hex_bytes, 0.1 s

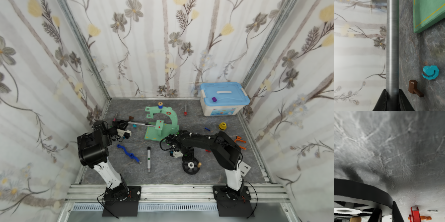R 156 864 320, 41 91 -4, 12 -1 99, 13. L -282 791 534, 64 22 74, -4 96 -26, 16. Camera 897, 0 78 63, 100 0 0

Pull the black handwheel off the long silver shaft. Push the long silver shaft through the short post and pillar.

7F9801800800800800FFF800800800800800800FFF
